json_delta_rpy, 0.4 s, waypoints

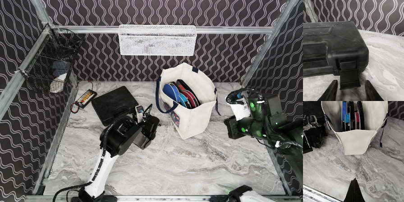R 225 -222 332, 61 22 -76, 34 -94 0, 0. L 464 138 27, 88 41 -23, 42 -91 -3, 45. Camera -119 61 888, 62 -1 -78, 0 -100 1

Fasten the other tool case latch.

{"right": {"position": {"x": 0.0, "y": 0.0, "z": 0.1}, "grip": 0.01}, "left": {"position": {"x": -0.4, "y": 1.0, "z": -0.3}, "rotation": {"roll": 0.2, "pitch": 0.1, "yaw": 0.4}, "grip": 0.24}}
